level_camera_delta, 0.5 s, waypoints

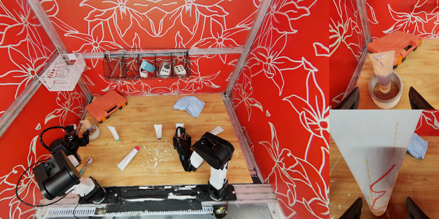R 80 828 472, -4 32 95, 100 -2 4, 65. L -525 752 459, -8 26 96, 100 5 7, 70. Camera 888, -2 77 64, 100 3 0

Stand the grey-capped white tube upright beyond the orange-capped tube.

R541474459482508526501 L500500500500500500501
